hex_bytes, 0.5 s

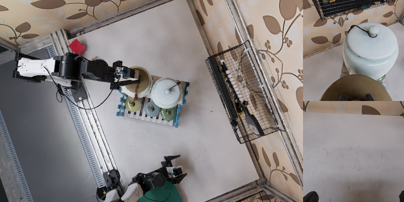R 153 1211 -267, 88 39 27, 32 -6 -95, 90. L -56 875 127, 87 49 -9, -10 0 -99, 18. Camera 1296, 0 100 5, 100 0 0

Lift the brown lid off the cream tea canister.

8008008008008008000007DB806813800800800FFF
